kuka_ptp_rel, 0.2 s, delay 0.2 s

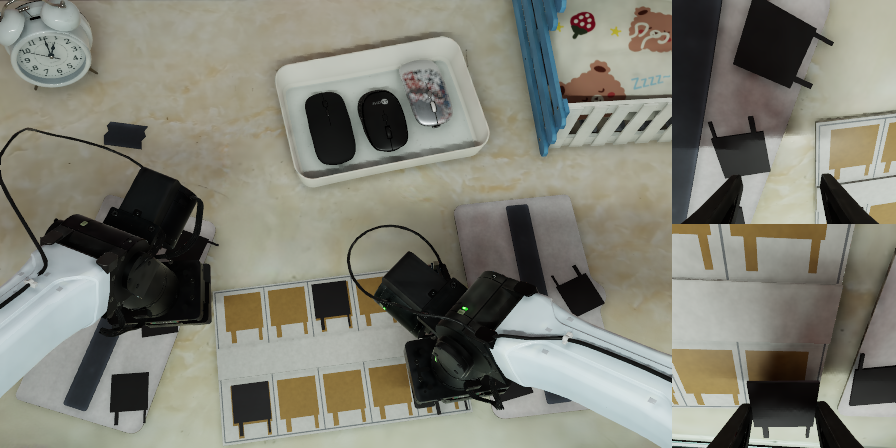R joints 48 90 51 -52 -1 37, 162 -122 39, -3 -1 -100, 16 -99 1, 43. L joints -22 88 50 -44 2 -25, 251 195 46, 10 -9 -99, 4 -100 9, 56. Camera 10 13 868, 39 -1 -92, 0 -100 1

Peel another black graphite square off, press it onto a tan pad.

R: PTP_REL {A1 -0.01, A2 -0.09, A3 -0.20, A4 0.17, A5 0.05, A6 0.08}
R: GRIP(35.9)
L: PTP_REL {A1 0.35, A2 -0.26, A3 -0.23, A4 0.05, A5 0.09, A6 0.06}
L: GRIP(58.2)
